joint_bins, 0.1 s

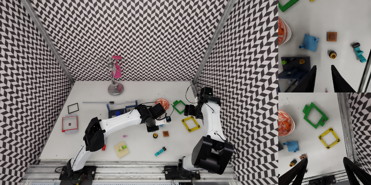R joints -19 83 75 -66 -1 -4, 288 -400 166, 25 -8 -97, -26 -96 1, 90. L joints -62 129 118 -59 0 21, 243 -154 101, 14 -30 -94, -99 -13 -10, 36. Camera -107 -60 880, 63 0 -77, 0 -100 -1

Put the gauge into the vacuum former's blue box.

128 128 128 128 128 128 255 128 128 129 128 128 128 105
